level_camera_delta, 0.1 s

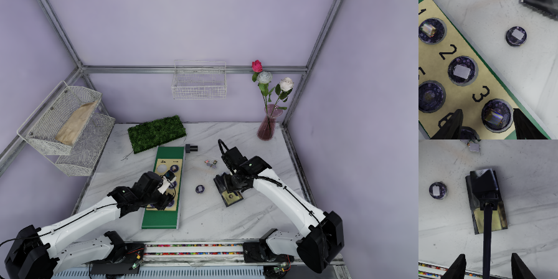R 111 729 353, -6 96 28, 97 -1 23, 51. L -185 795 337, 35 83 43, 77 0 -64, 57. Camera 897, 0 77 63, 100 0 0

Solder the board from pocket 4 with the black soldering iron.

R496520505501501503501 L500500500500500500501
